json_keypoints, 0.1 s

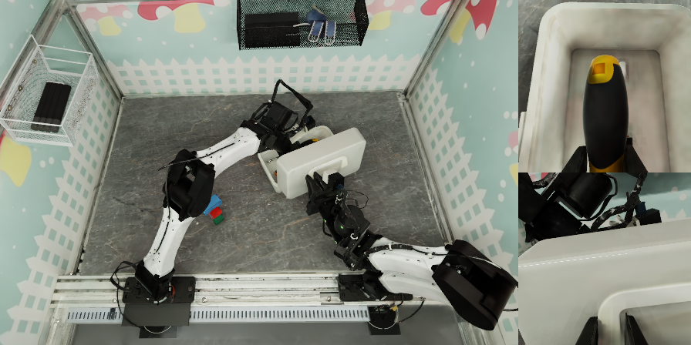R 262 -132 177, 93 37 -2, 36 -92 -13, 19. L 421 -109 89, 26 -59 -77, -91 -42 2, 25. Camera -165 4 948, 50 1 -86, -1 -100 -2
{"right": {"points": [150.5, -176.0, 178.8, 254.9, -113.8, 179.2, 269.0, -149.4, 174.0]}, "left": {"points": [389.8, -38.4, 181.1, 400.2, -118.5, 89.6, 441.2, -99.7, 88.9]}}

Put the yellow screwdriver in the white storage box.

{"right": {"points": [150.3, -176.9, 179.9, 258.3, -123.6, 180.1, 265.6, -142.0, 177.3]}, "left": {"points": [394.0, -44.7, 159.0, 418.4, -121.5, 69.5, 436.5, -113.0, 69.4]}}
